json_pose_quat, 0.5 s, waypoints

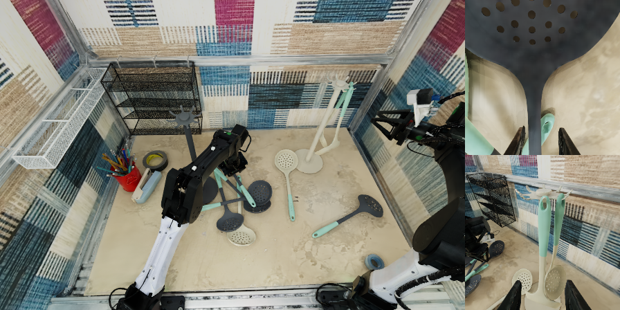R 439 -399 354, 73 67 -13, 68 -74 -1, 39. L 466 38 41, 13 -13 -98, 41 -90 17, 31. Camera -47 57 795, 63 -1 -78, -3 -100 -1
{"right": {"position": [0.439, -0.399, 0.354], "rotation": [0.244, -0.703, -0.270, -0.611], "gripper": 0.039}, "left": {"position": [0.466, 0.038, 0.041], "rotation": [0.076, 0.972, 0.215, 0.052], "gripper": 0.031}}

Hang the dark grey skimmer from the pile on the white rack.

{"right": {"rotation": [0.244, -0.704, -0.269, -0.610], "gripper": 0.040}, "left": {"position": [0.462, 0.039, 0.025], "rotation": [0.068, 0.974, 0.212, 0.038], "gripper": 0.032}}
